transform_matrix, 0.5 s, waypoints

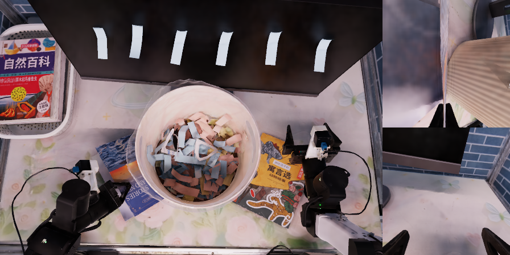R 364 -309 112, 98 1 -21, 3 -99 10, 89. L 205 174 97, 49 -52 -70, 34 -63 70, 2. Camera 154 -1 938, 25 1 -97, 1 -100 0
right matrix: 0.211 0.033 0.977 0.364 0.101 -0.995 0.012 -0.309 0.972 0.096 -0.213 0.112; gripper: 0.089
left matrix: 0.801 0.343 0.490 0.205 0.584 -0.627 -0.516 0.174 0.130 0.699 -0.703 0.097; gripper: 0.002

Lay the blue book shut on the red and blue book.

left matrix: 0.750 0.394 0.531 0.181 0.652 -0.577 -0.492 0.213 0.113 0.715 -0.690 0.158; gripper: 0.000
